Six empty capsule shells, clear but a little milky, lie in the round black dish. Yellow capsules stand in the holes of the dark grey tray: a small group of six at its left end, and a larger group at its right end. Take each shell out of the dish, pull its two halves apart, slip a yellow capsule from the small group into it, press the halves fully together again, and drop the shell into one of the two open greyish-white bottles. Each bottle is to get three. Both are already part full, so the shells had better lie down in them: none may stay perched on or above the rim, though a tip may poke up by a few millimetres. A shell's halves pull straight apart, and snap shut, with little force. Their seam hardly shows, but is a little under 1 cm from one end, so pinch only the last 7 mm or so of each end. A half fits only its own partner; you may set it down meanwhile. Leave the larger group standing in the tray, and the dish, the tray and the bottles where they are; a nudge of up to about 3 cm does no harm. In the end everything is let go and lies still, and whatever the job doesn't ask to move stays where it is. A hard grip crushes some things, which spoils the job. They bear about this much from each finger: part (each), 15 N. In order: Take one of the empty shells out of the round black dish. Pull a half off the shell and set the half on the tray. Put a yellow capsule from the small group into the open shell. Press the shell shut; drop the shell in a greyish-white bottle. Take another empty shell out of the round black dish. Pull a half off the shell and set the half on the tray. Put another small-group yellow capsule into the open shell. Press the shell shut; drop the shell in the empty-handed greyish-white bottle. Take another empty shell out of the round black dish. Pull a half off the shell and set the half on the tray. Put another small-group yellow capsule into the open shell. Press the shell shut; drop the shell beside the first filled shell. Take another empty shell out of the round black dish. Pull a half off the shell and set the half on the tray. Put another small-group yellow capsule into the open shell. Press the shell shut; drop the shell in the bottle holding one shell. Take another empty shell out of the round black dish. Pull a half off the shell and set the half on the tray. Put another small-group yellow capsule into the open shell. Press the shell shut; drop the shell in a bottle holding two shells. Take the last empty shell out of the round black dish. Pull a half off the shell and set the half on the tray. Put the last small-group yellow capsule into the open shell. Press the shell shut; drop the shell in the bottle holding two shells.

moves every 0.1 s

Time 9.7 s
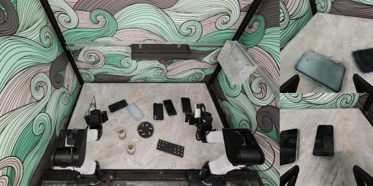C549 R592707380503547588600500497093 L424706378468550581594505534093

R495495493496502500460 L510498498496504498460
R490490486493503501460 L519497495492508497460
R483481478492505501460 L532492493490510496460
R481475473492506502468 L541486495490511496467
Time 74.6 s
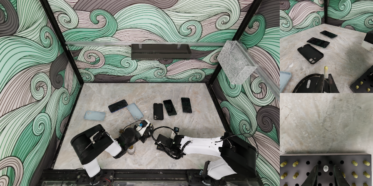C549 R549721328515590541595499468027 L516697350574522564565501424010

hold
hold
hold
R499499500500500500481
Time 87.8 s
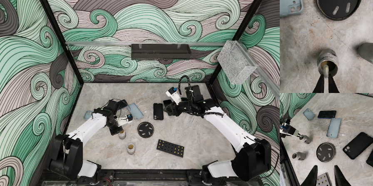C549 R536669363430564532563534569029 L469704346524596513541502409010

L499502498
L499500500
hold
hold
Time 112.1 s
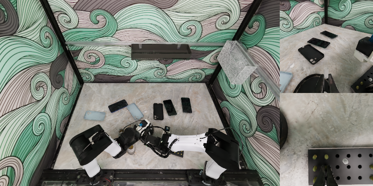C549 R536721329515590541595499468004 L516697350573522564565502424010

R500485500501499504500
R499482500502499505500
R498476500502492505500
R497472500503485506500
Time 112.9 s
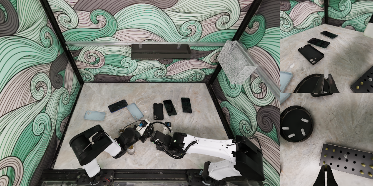C549 R533706329495588546599512489004 L516697350573522564565502424010

R493476506502472506500
R491476508502472507500
R489477511501471508500
R486477513501470509500
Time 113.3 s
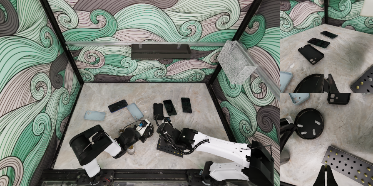C549 R533699332480588544598517510004 L516697350573522564565502424010

R483476517501469510500
R478472519502468512500
R475468522503468514500
R474470523503467514500
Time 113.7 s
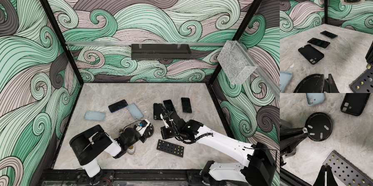C549 R532693339464587534591525534004 L516697350573522564565502424010

R475475523502467513500
R476476522502467513500
R477476520501467513500
R478478517500468513500
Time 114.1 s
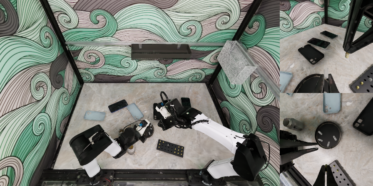C549 R527689349450584521578533554004 L516697350573522564565502424010

R482482509500474511500
R482488503500476511500
R483492500499477510500
R483493503499479510500
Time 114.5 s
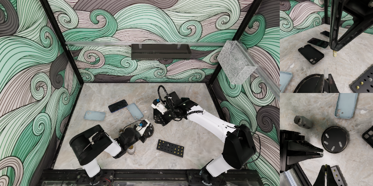C549 R523688352443582508564538567004 L516697350573522564565502424010

R487493503500484509500
R490494498501489508500
R491494495501492507500
R490496496502494507500
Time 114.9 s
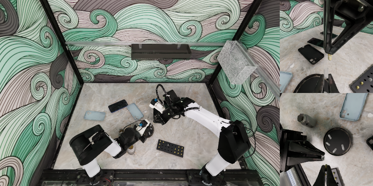C549 R521689353441581502558540571004 L516697350573522564565502424010

R489498496501495506500
R490500497501496506500
R490502496501496506500
R491501497501497506500
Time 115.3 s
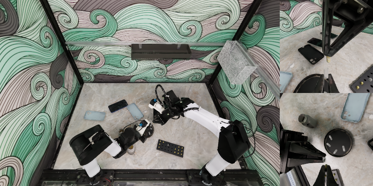C549 R520689353440580502556540572004 L516697350573522564565502424010

R493501497500497505500
R494499498500497505500
R494498498500497505500
R494498498500497505500
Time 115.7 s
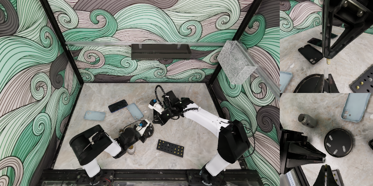C549 R520689352440580502556540572004 L516697350573522564565502424010

R494498498500497505500
R495498498500498505500
R497499498500498504500
R498499499
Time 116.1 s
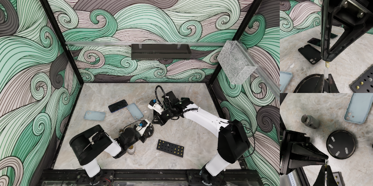C549 R519689352437578501553543573004 L516697350573522564565502424010

R499498500
hold
hold
hold
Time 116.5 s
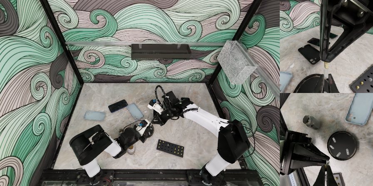C549 R518689352436577500552543574004 L516697350573522564565502424010

hold
L500500500501500502500
L499500500503501503500
L499498500504501504500
L499496500505501504500
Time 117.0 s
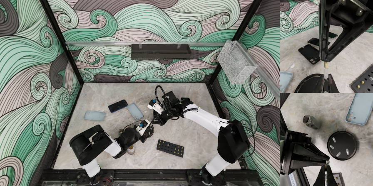C549 R518689352436577500552543574004 L516697350573522564565504424010

L500494499505501502500
L500490500504501500500
L501486501505500498500
L501483501505500497500
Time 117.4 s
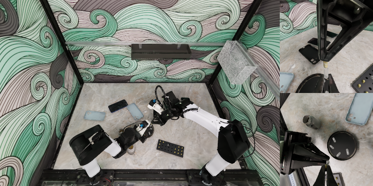C549 R518689352436577500552543574004 L516697350573523564564507424010

L501484501505500497500
L501485501505500497500
L501485501504500497500
L501486501504500497500
L501486501504500497500
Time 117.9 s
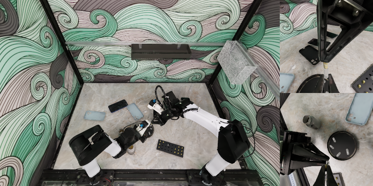C549 R518689352436577500552543574004 L516696350574522564564507424010

L501487501504500497500
L501488501504500497500
L500491501503500498500
L500495501
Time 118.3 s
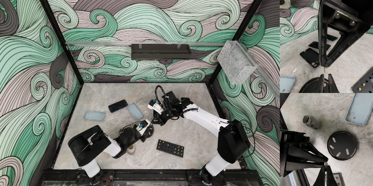C549 R518689352436577500552543574004 L516694350574519565564508424010

L500497501
L500498501
L500498501
L500498500
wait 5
L500498500
L500497501500500499500
L500496501501500498500
